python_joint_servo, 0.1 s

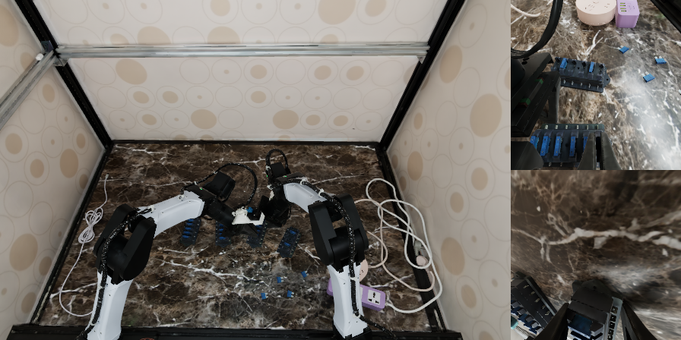R joints 20 123 87 -45 -22 39, 388 -103 25, 1 40 -92, -30 -87 -39, 49. L joints -35 128 92 -34 48 64, 322 -72 70, -24 -74 -63, -95 31 -1, 4. Camera -100 -74 929, 62 -1 -79, -2 -100 -1
right.servo_j([0.341, 2.149, 1.513, -0.779, -0.381, 0.673])
right.gripper.move(0.049)
left.servo_j([-0.607, 2.237, 1.603, -0.591, 0.838, 1.119])
left.gripper.move(0.004)

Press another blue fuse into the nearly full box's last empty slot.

right.gripper.move(0.043)
left.servo_j([-0.605, 2.266, 1.603, -0.586, 0.838, 1.119])
left.gripper.move(0.000)
